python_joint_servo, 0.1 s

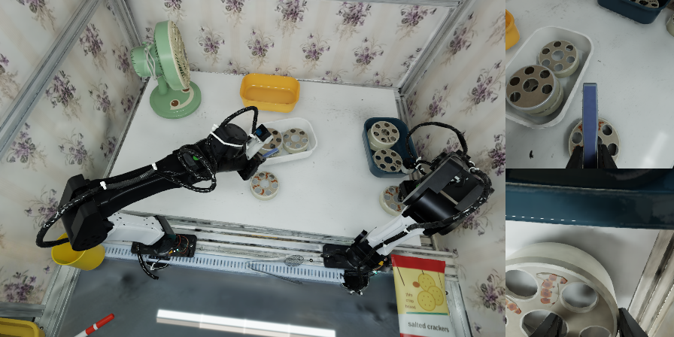R joints -46 95 56 -49 -2 -52, 206 -492 30, 8 2 -100, 14 -99 -1, 41. L joints -52 70 53 -21 2 0, 228 12 200, 47 -62 -62, -79 -61 0, 10. Camera -196 8 894, 49 3 -87, 7 -100 0
right.servo_j([-0.803, 1.664, 0.980, -0.852, -0.041, -0.913])
right.gripper.move(0.041)
left.servo_j([-0.912, 1.220, 0.922, -0.369, 0.040, 0.008])
left.gripper.move(0.010)

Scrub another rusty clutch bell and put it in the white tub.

right.servo_j([-0.800, 1.616, 1.067, -0.985, -0.040, -0.911])
right.gripper.move(0.000)
left.gripper.move(0.000)
